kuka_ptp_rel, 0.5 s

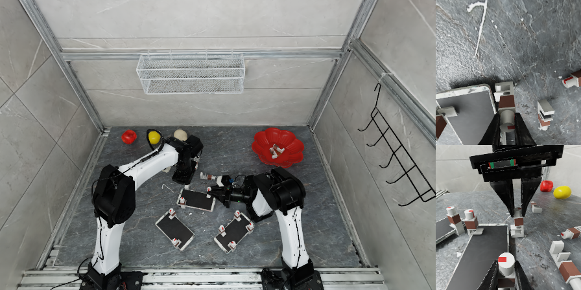R joints 22 126 34 82 -55 -7, 323 -27 54, 22 97 -10, 98 -22 -2, 17. L joints -34 122 101 -65 -4 -105, 366 74 72, 11 1 -99, 94 -32 10, 13. Camera -122 -57 879, 65 0 -76, -1 -100 0

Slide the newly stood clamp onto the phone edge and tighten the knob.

R: PTP_REL {A1 0.00, A2 0.00, A3 0.00, A4 0.00, A5 -0.12, A6 0.00}
R: GRIP(0.0)
L: PTP_REL {A1 0.02, A2 -0.20, A3 -0.26, A4 -1.69, A5 0.86, A6 0.35}
L: GRIP(0.0)
